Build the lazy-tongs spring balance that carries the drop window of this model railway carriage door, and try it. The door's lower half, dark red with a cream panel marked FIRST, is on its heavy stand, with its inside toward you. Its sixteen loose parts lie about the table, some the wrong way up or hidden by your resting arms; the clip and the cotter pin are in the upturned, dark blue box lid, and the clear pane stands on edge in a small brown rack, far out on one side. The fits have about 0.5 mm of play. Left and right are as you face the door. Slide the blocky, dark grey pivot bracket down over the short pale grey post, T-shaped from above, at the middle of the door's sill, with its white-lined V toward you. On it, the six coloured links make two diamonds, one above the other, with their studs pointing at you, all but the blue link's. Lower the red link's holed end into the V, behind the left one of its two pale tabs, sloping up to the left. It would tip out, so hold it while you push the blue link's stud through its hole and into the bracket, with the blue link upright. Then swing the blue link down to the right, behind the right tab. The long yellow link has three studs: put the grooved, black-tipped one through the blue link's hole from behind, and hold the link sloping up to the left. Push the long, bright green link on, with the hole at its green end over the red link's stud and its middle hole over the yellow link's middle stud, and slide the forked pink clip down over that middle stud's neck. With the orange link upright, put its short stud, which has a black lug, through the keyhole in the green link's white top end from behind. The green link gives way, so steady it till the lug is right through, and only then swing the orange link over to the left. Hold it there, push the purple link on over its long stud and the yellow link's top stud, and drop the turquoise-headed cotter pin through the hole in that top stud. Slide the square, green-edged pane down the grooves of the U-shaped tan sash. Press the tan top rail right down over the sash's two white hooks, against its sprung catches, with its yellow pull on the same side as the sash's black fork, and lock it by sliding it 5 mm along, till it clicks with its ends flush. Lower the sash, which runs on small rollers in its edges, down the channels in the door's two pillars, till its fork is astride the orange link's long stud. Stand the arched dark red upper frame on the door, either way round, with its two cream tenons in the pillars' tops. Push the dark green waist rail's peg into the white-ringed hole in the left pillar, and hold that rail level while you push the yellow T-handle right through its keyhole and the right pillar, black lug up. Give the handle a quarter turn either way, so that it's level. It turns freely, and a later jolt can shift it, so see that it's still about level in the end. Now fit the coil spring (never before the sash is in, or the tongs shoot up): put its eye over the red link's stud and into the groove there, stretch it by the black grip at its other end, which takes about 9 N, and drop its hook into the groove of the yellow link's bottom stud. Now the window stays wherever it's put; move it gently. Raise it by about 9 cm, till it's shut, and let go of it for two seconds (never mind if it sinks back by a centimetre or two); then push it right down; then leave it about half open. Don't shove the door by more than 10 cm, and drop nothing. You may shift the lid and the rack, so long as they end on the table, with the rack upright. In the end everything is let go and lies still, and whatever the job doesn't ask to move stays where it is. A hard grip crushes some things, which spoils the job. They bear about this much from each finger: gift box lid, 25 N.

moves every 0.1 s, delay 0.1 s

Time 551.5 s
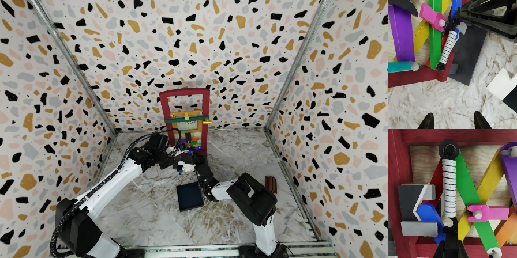C546 R497680376474505596500400505011 L470668358526580555542542419039

R512499501
R512499501500501499490
R512499501
R512499501500501499490
R512499501
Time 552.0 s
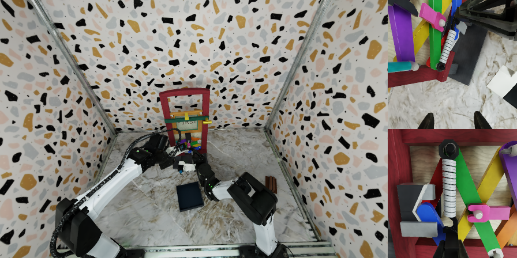C546 R497680376472505596500400505011 L470668358526580555542542419039

R512499500
R512499499500503499490
R512499499500503499490
R512500499500503499490
R511499500501504499490
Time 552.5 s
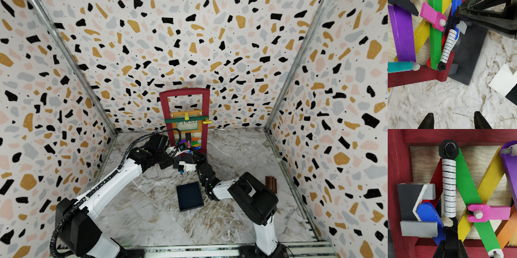C546 R498679376470505595500400505011 L470668358526580555542542419039

R509500501501503499490
R507500502501503500490
R506500502500503499490
R505500502
R505500502
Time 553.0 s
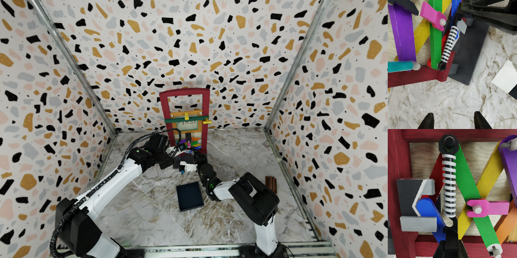C546 R499679376471504596500400505011 L470668358526580555542542419039

R505500502
R504501501
R504501501
R504501501
R503501501
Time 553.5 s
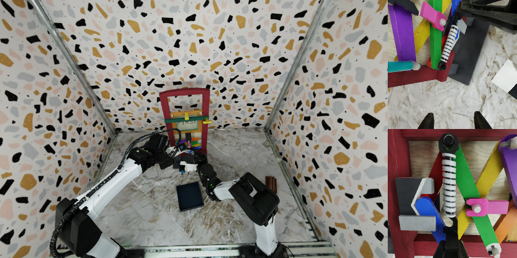C546 R499679376471504596499400504011 L470668358526580555542542419039

R503501501
R502501501
R502501501
R502501501
R502501501
R502501501
R502501501
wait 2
R499501500
R497501499
R496501498
R495501498
R494501498
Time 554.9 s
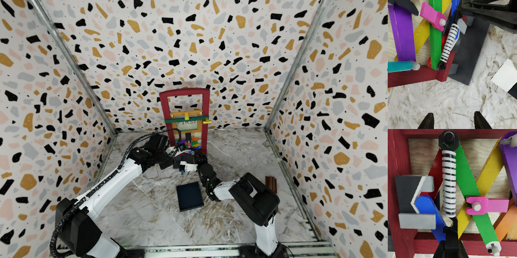C546 R500679376473504596499400504011 L470668358526580555542542419039

R493500498500500501490
R492500497
R491500497500500501490
R489500497
R488500497
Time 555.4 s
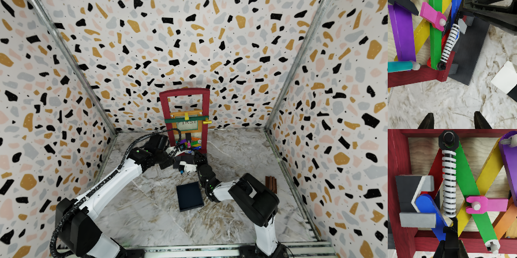C546 R500679375475504597499400504011 L470668358526580555542542419039

R487500497500499501490
R486500497
R486500498
R486500498
R487501498
